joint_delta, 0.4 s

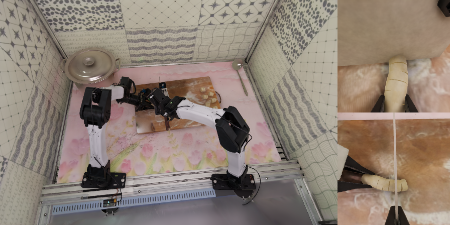R joints 53 111 86 -33 28 35, 353 31 113, 64 9 -76, 16 -99 2, 3. L joints -9 126 79 -29 59 74, 398 98 35, 0 -88 -48, -100 0 1, 23. Camera -185 20 944, 51 -1 -86, 1 -100 2

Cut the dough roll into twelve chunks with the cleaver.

R498503503489494498497 L500500500500500500499
